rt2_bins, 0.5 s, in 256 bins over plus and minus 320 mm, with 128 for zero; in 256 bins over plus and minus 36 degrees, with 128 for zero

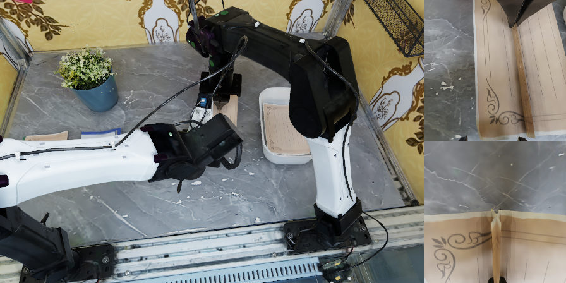R 349 -88 118, 1 0 -100, -19 -98 -1, 2. L 224 -30 144, 68 -17 -72, -27 -96 -3, 36. Camera -115 -13 702, 51 -6 -86, -12 -99 0

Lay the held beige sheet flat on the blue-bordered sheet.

0 127 133 128 128 127 127 255 128 128 128 128 128 128 156
